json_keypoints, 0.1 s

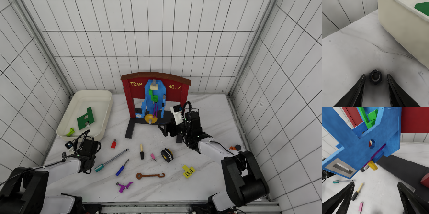R 381 -95 157, 61 69 -39, 59 -73 -35, 92. L 250 364 16, 42 56 -72, 79 -61 -1, 46. Camera -120 -62 880, 64 0 -76, 0 -100 0
{"right": {"points": [308.0, -176.9, 204.0, 348.6, -53.9, 176.9, 414.4, -135.1, 137.4]}, "left": {"points": [199.8, 297.0, 101.9, 275.9, 343.5, 15.2, 224.1, 383.8, 16.1]}}

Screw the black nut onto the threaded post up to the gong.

{"right": {"points": [308.1, -177.1, 204.2, 348.4, -53.8, 177.1, 414.5, -135.1, 137.4]}, "left": {"points": [199.7, 297.0, 102.0, 276.3, 343.3, 15.4, 223.7, 384.1, 16.3]}}
